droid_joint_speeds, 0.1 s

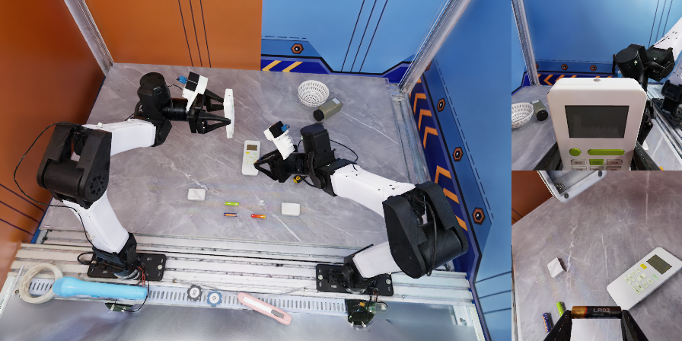R joints 28 83 39 6 -35 -1, 285 -46 124, 32 81 -50, 80 -51 -32, 43. L joints -13 102 57 46 78 -3, 351 58 246, -1 -100 0, -100 1 3, 54. Camera -162 -40 842, 50 2 -86, 6 -100 1

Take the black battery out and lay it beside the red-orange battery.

[0.29, -0.11, 0.12, -0.64, 0.58, 0.40, 0.57, 0.00, 0.00, 0.00, 0.00, 0.00, 0.00, 0.86]
